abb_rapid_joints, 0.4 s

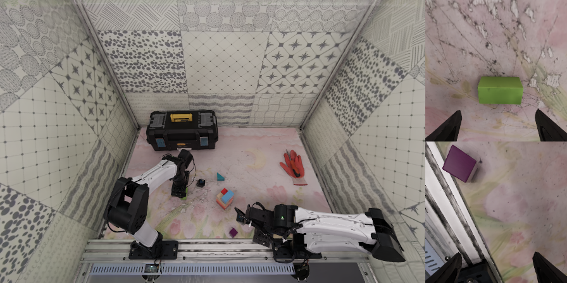R joints 75 62 39 -60 8 1, 66 -145 84, 15 7 -99, 94 -32 12, 81. L joints -21 92 59 -55 -1 72, 256 206 70, 2 -1 -100, -100 6 -3, 83. Camera -117 61 903, 63 -1 -78, -1 -100 1
T_ROB_R: MoveAbsJ [75.0,61.9,38.7,-59.7,7.7,1.3], vmax, fine, tool0;
T_ROB_R: g_MoveTo 81.3;
T_ROB_L: MoveAbsJ [-21.3,92.2,59.0,-54.9,-1.3,71.7], vmax, fine, tool0;
T_ROB_L: g_MoveTo 82.9;

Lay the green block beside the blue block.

T_ROB_R: g_MoveTo 81.9;
T_ROB_L: MoveAbsJ [-21.2,94.1,58.1,-53.5,-1.2,72.3], vmax, fine, tool0;
T_ROB_L: g_MoveTo 83.4;
